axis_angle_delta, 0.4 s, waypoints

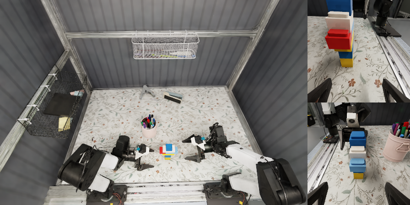R 175 -110 115, 1 96 -27, 100 -1 -2, 90. L 153 74 61, -5 -96 -29, -100 4 4, 80. Camera -128 60 889, 63 -1 -77, -3 -100 -1

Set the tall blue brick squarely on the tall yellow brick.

done
